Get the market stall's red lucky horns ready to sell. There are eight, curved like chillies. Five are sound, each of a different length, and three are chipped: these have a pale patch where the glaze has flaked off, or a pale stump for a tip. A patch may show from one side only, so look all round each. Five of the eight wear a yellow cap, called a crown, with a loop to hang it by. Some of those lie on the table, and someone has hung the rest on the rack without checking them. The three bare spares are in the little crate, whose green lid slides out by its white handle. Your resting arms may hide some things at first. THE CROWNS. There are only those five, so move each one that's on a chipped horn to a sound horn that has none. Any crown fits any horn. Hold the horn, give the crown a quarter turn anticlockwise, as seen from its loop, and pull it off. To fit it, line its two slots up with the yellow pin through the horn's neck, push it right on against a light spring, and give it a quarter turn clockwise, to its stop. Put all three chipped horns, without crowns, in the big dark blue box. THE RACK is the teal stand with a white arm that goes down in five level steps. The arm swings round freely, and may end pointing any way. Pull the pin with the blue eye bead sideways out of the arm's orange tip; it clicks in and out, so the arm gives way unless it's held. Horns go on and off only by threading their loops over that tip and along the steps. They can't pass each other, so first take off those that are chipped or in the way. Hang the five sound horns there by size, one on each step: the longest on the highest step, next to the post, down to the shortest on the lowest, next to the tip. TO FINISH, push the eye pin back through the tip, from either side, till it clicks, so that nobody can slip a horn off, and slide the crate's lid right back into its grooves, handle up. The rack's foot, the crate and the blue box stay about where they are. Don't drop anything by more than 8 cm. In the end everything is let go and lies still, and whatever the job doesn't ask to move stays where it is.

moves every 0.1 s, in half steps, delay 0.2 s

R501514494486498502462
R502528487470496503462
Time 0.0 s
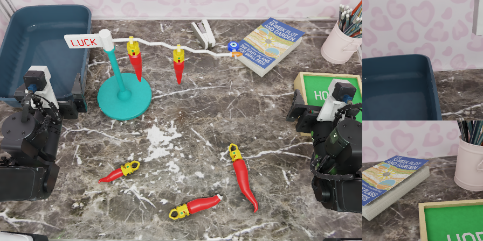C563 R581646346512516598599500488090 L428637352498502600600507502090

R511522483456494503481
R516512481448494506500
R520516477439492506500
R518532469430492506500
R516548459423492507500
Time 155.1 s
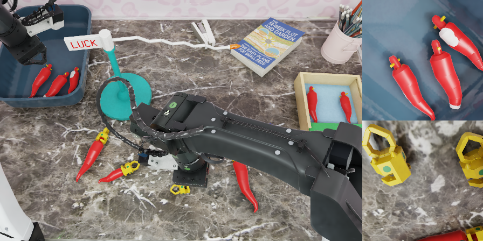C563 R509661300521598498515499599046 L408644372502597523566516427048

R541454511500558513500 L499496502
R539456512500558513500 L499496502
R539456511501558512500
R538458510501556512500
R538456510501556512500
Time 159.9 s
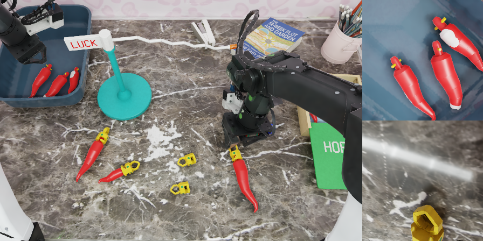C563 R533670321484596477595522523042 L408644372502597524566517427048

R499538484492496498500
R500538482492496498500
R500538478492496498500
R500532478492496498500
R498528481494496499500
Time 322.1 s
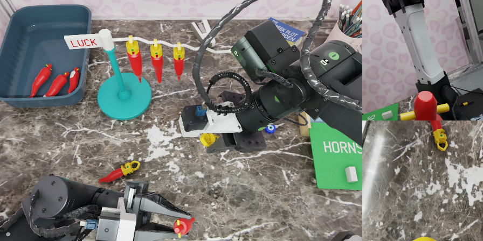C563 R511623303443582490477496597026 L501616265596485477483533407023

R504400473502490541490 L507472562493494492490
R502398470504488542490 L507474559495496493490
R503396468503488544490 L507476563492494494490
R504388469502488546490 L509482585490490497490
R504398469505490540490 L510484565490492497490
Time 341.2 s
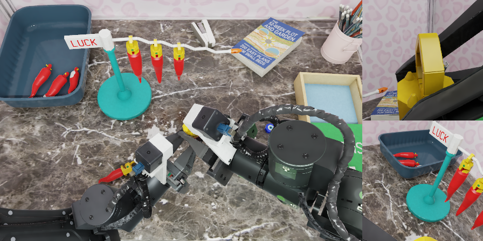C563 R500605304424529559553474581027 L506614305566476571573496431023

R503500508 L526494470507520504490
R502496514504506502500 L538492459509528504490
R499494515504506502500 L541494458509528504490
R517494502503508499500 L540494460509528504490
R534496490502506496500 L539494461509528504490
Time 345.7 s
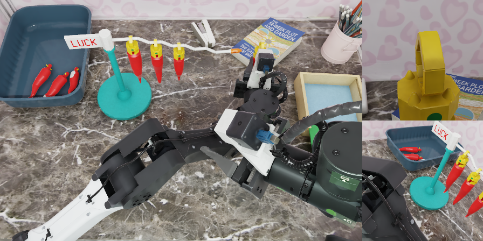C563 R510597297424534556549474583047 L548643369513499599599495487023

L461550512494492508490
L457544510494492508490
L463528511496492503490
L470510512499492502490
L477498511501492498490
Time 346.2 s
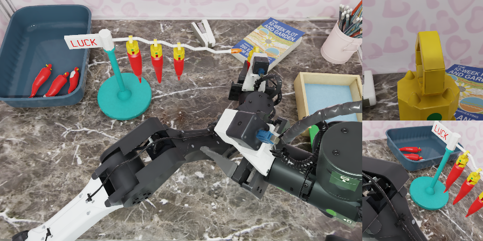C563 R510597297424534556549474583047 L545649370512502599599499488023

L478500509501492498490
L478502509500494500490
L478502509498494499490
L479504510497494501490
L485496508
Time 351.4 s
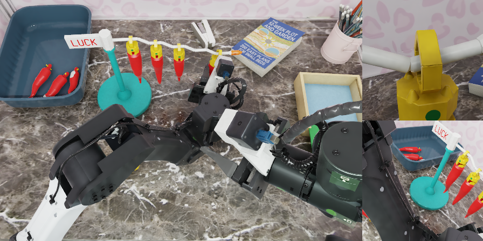C563 R510597297424534556549474583047 L519649367508507599597523491023

L470482497501502498490
L467472499502502492490
L477480502503502475490
L490488502505502458490
L502500505505502453490
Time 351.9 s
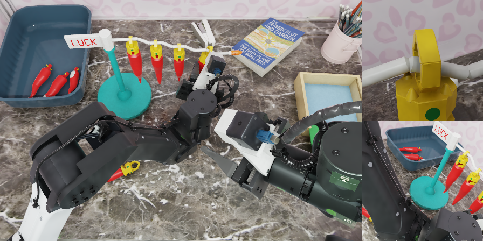C563 R510597297424534556549474583047 L512645367508507599596528491023

L505504509506502456490
L505510512505500458490
L505514513505500462490
L503512513505500471490
L503512513505500480490
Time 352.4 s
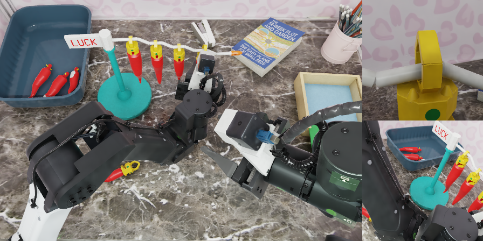C563 R510597297424534556549474583047 L512644366510505599599510489023

L501512512505498485490
L501512512504498488490
L501512512503498490490
L501512512503500490490
L502510510502500492490
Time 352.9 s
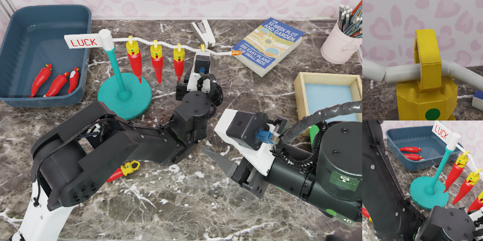C563 R510597297424534556549474583047 L512644367510503599599503490023

L502510505
L504512500
L505510498
L504510497
L504508497
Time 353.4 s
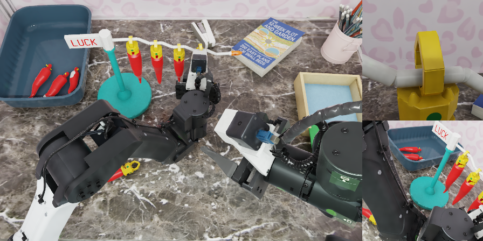C563 R510597297424534556549474583047 L512644368509501600600498491023

L504508497
L504508497
L503508499
L501508498
L500506500
L500504500
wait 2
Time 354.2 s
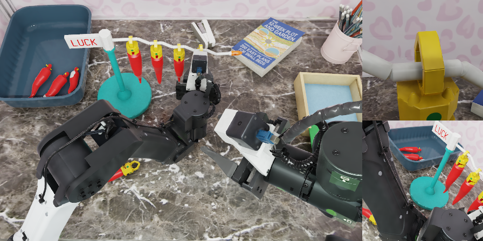C563 R510597297424534556549474583047 L512645368510501600599498490023

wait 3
L498502499
L498504499
L498504499500500500517
L498504499500500500517
L498504499500500500515
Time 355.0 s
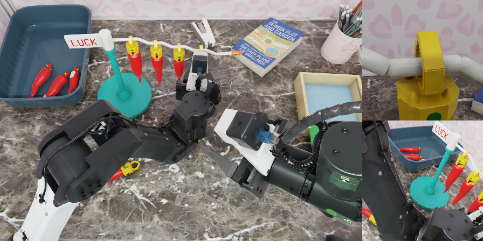C563 R510597297424534556549474583047 L512646368510502599600499490024

L498504499
L498504499
L498504499
L499504497
hold
L494500481503498499500
L488496465504496497500
L488500438501498498500
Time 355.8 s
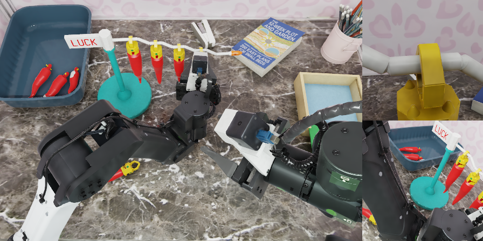C563 R510597297424534556549474583047 L512646368510502599599499490039

L495496420499502497500
L499480426500502496500
R490512497500492496500 L478460436494510490500
R480524495499484488500 L454452444487516487500
R480526495499484488500 L453458455484518488500
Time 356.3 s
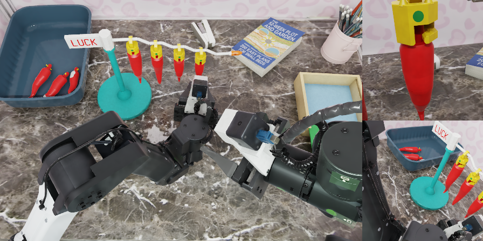C563 R510597297424534555549474583047 L511654356514507599599503486039

R470540497496478480500 L449464464479522488500
R463550497496474476500 L443480467473524491500
R462552499495474475500 L439492465470524497500
R463560497494472472500 L438486463471526495500
R463564497493472470500 L441486457469530496500
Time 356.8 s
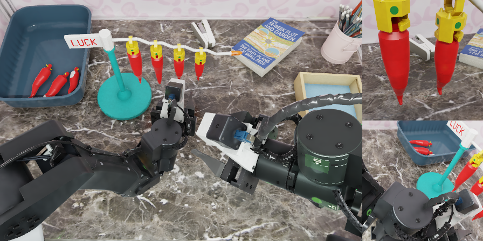C563 R505603298423542548539471587047 L499648347525517595597496475039

R469552496494474472500 L443496456468530497500
R469554496492474471500 L444494455468532497500
R469562496491472469500 L443500449466534497500
R473560496490474471500 L446508447467532499500
R473566496491474469500 L445506444467534499500
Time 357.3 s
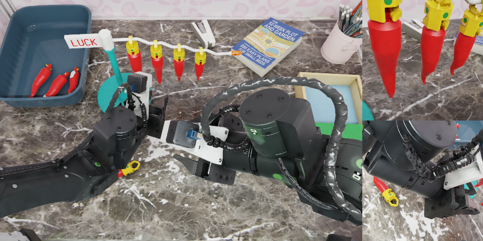C563 R497613300426557535520469593047 L485642341540530587592487463039

R474568494489474468500 L448506439465536498500
R476560495490474471500 L449508441467534499500
R475564492489474468500 L448504434469538500500
R476568490487472467500 L450502430469542500500
R478564489486474469500 L456494436474538498500
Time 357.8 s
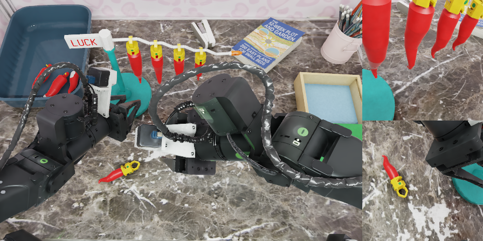C563 R490624303433570524502470595047 L470639335553541575585477453039

R481570488486474466500 L459476438477540493500
R480572486485472463500 L459468435477542488500
R484564483486474466500 L459466439479538488500
R483568480484472465500 L460464436479538488500
R486572475483470463500 L460468431476540486500
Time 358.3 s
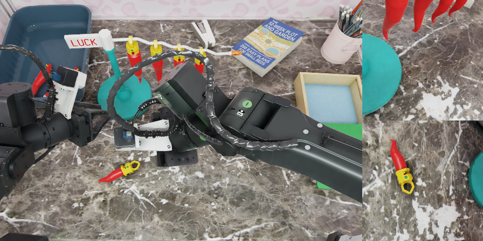C563 R483634307444582513485475596047 L456638329563550559577466446039

R487566476484472465500 L463472435478536487500
R488572474481470462500 L459474430477536488500
R491574473480470459500 L459476424476536490500
R493566474481474462500 L466474430478532491500
R498566472483476463500 L478476440484526492500
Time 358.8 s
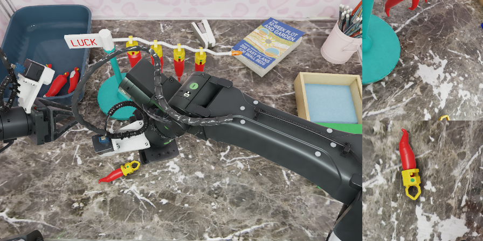C563 R475643309457590502468482593047 L442634324573555541568455441039

R503562470483478463500 L497474447488520492500
R505554476486480466500 L499474462493514492500
R510552476486482466500 L498476472495508493500
R517546475487488471500 L502478479495506493500
R517538475489490477500 L506480479496504494500
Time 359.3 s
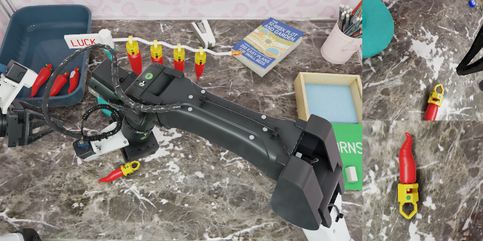C563 R468651311469595495455490589048 L434633319577557529561450438039

R518532473490492479500 L509480482496504494500
R512530477491494482500 L508480484496502496500
R508530479490494484500 L508480484496502496500
R508534479490494484500 L508480484496500496500
R513534478490496484500 L507484486496500496500
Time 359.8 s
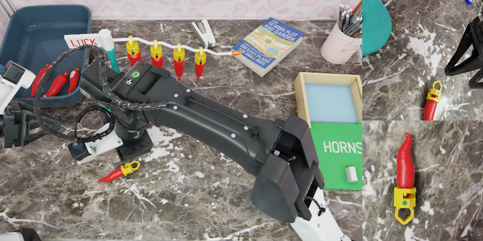C563 R465653311473596493452492587048 L434632319577557527559449437039

R520532474488496483500 L506488487
R522528473490496484500 L504488493
R520528472490496484500 L504490497
R520528472490496484500 L503492499
R520528472490496484500 L502496501
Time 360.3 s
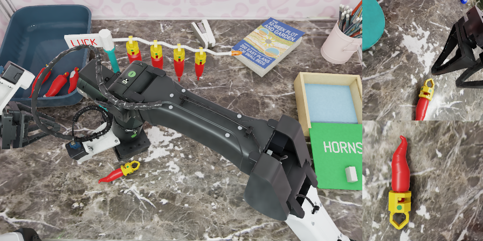C563 R464654312473596493451492587048 L434631317578557525558447439039

R519524476492496485500
R517516484495498488500
R511506492496500494500
R505500498
R502498501
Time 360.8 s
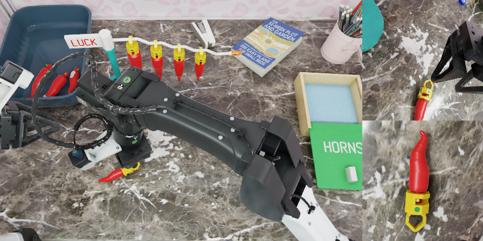C563 R466658309479597489449499586048 L435630317579556526558447438039

hold
R498498504
R498498504
R498498504
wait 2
R494520504504506497494 L495504497506498496500
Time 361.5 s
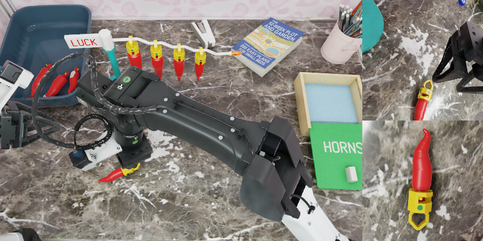C563 R466658308480597489449500586048 L435630317579556526558447438039

R487542505509512495494 L488508492510498494500
R483564498510514494500 L486512488508496493500
R485578490507514490500 L487514487505496494500
R487564489504510493500 L495510488
R487554494504508496500 L500508491
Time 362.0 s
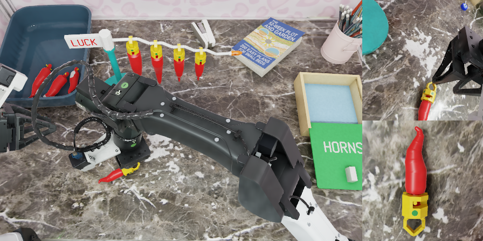C563 R466662309482598492452498588042 L432631316579553530559448439039

R490546497504506497500 L504504493
R491544496 L504504493
R493542492 L504504493
R498540490 L504504493
R500536491499502497500 L502504492
